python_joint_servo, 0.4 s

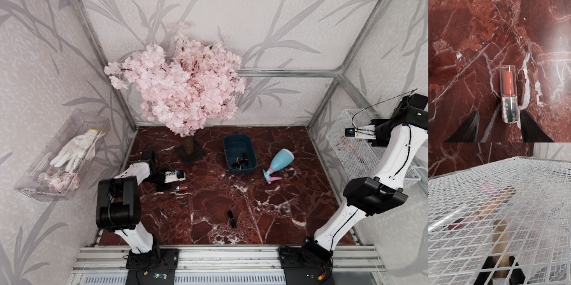R joints -36 118 147 -87 -3 -116, 371 -567 329, 46 -27 -85, 86 -9 50, 19. L joints 8 98 55 -40 30 90, 311 258 48, 16 -48 -86, -99 -11 -12, 46. Camera -107 69 889, 63 -1 -78, -1 -100 1
right.servo_j([-0.626, 2.053, 2.560, -1.519, -0.051, -2.023])
right.gripper.move(0.019)
left.servo_j([0.131, 1.713, 0.962, -0.693, 0.523, 1.573])
left.gripper.move(0.046)

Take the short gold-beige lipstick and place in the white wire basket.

right.servo_j([-0.623, 2.054, 2.551, -1.515, -0.048, -2.022])
right.gripper.move(0.000)
left.servo_j([0.131, 1.713, 0.961, -0.693, 0.523, 1.573])
